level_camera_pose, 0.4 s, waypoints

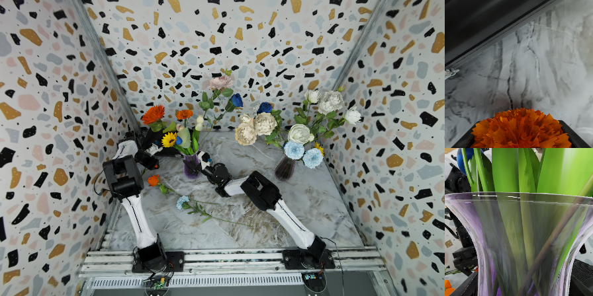R -151 732 558, -79 -33 52, 55 -1 83, 75. L -377 844 588, 19 95 25, 82 -2 -57, 64. Camera 881, 1 76 64, 100 -1 0
R462683390421467552555499583075 L406711397519595525582498443064

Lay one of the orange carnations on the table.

R462683390421467552555499583069 L408714395521596520582494444058
